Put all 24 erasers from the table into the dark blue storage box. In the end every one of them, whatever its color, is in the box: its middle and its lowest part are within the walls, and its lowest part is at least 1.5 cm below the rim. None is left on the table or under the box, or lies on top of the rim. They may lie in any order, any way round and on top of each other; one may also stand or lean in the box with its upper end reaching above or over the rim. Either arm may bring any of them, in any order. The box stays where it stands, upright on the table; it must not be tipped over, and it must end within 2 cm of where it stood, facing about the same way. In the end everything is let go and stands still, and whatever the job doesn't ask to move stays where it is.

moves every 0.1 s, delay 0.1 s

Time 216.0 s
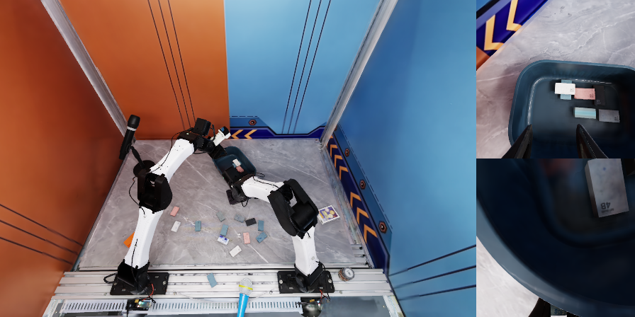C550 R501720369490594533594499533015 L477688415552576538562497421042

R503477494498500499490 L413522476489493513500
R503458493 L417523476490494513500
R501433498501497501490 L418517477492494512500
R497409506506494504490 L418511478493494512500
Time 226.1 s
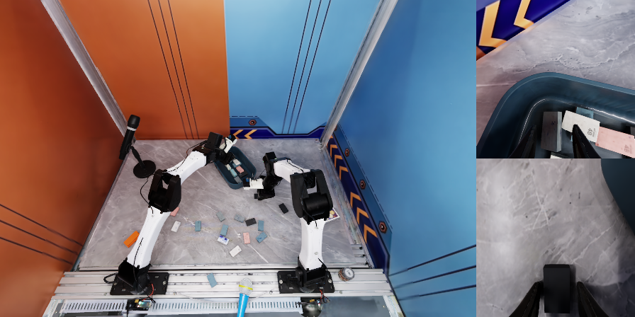C550 R528720372466594499499500600038 L495708425551568553573499432037

R500510500 L499479492497499502500
R501512499 L496459487496497503500
R501512498499500499473 L494444470495494504500
R502511497499500499473 L492433453494491504500
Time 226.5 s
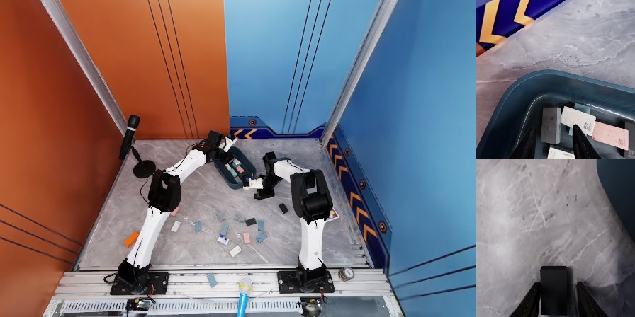C550 R528720373466594501499498600032 L494705424549571551574498433038

R503511495498500498485 L492445433493489505500
R503510494497500498489 L495466422492489506500
R503501494497500498489 L494499418489488507500
R503491494497500498489 L493520421488487508500
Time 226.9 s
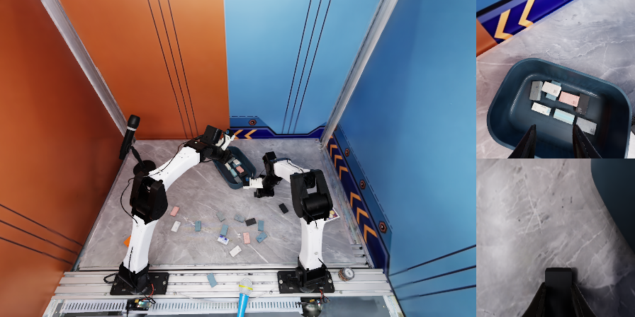C550 R528720374465594502499498600023 L493685403543575550579496439038

R502471497498505498490 L490528424488485509500
R501450499498510498490 L490524427491484508500
R498426508500522499490 L491516428493484507500
R496406515504532500490 L491512428494484506500
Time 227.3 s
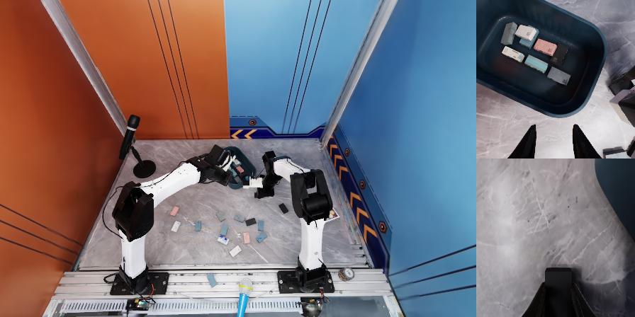C550 R527714372467594499506503600023 L492694373530585542585495448038

R490404525504539500490 L490513428494484506500
R485411531503543500490 L488517426493483507500
R477449544500546500490 L486522426492483508500
R473486552498548500490 L485525426491482509500
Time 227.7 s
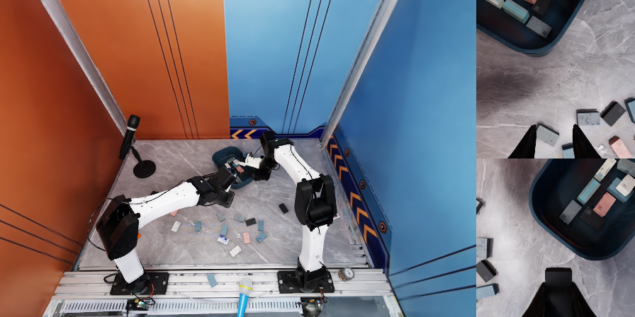C550 R520685383467592519541496591023 L493697349523589539590495458038

R476526552494546500490 L483530435492483509500
R481542550495544499490 L483533444493484509500
R489531542500537499490 L483533466495486508500
R492513539506531500490 L485530484498489506500
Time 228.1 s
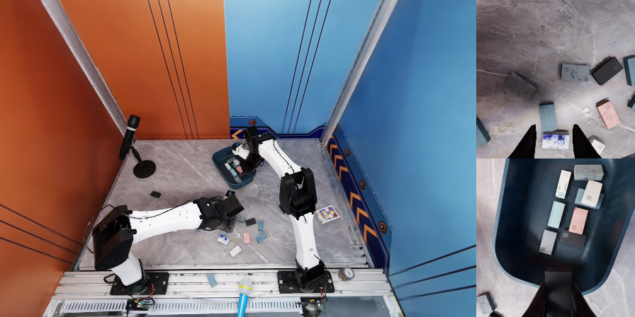C550 R512700395478596518573503568023 L492706328515594532594496467038

R496494531509520501490 L487521498500492505500
R499486525510513502490 L490516501501495505500
R501485520509507501490 L492512501501497506500
R501487516507504500490 L491512501501498506500
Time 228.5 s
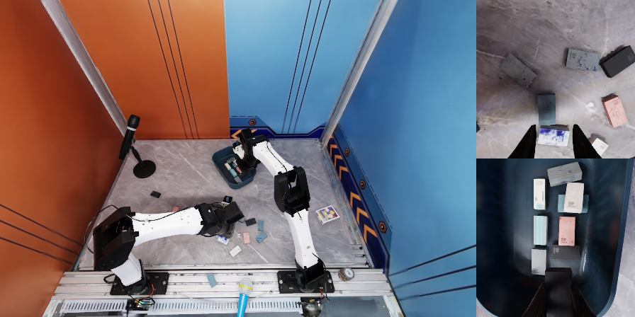C550 R510702399481595524583502556023 L491708327514594532596495473038

R501487514507503500490 L490512501501499507500
R501487513507502500490 L491512500501499507500
R501490511506502500490 L491511500500499507500
R501491508504501500490 L492508499500500505500
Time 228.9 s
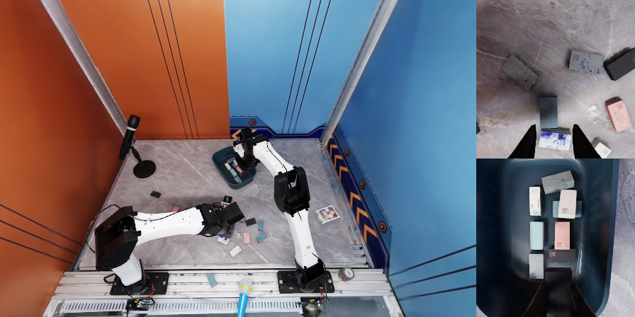C550 R511701401482595527584500555023 L490710328511594533597498474038

R500492506503500500490 L494504499500500503500
R500494504 L496501498
L498499499
R501501498
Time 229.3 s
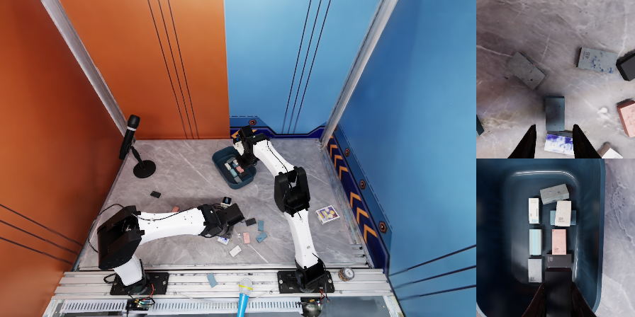C550 R510698403482594530584499554023 L489711328508594533597501475038

R501501498
R501501498
R501501498
R501501498
R501502498
R501501498
R500501498
R500501498
R500509500 L503509500
R499517502 L505519499500499500500
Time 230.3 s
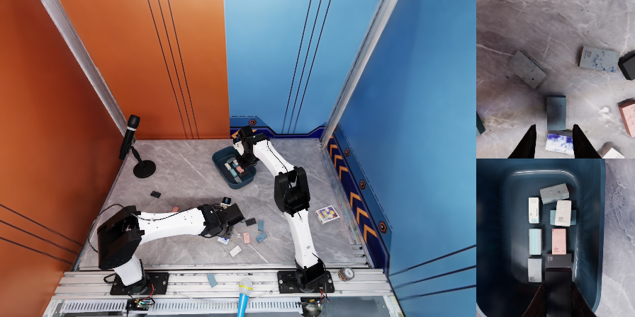C550 R510698402482594530584499555023 L488712328508594533597501475038

R497530505 L505523501
R495540508 L506524503
R494544510 L505520503
R494544510 L505516503
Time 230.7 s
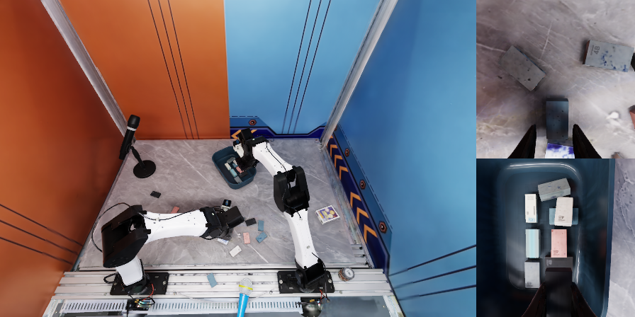C550 R510704403482594529584499555023 L488716328507594532597502475038

R495535508 L505513504
R495524507 L504512503
R495515506502500501516 L504512503
R496512504501500501516 L503512502
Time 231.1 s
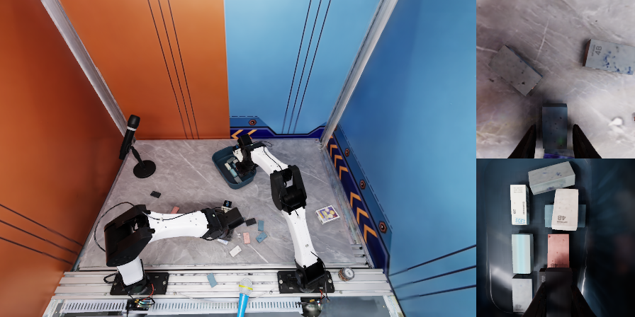C550 R510713404482594529584499555025 L489719328508594533597501475038

R498501500500500501512 L502513502
R500492496 L502513501
R505472491 L502511501500499500474
R509452486499501500500 L502509501500499500474
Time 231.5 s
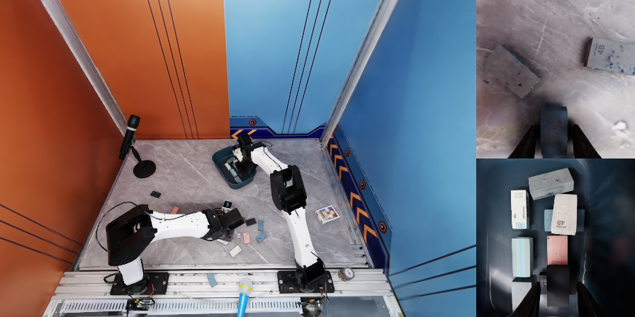C550 R510713404482594528584499555038 L490720328509594533597500475026

R517432477501502500500 L500508501500499500485
R524416470503503501500 L500507501499499501488
R538427458503504501500 L500499501499499501488
R550452446501504500500 L501489500499499501488
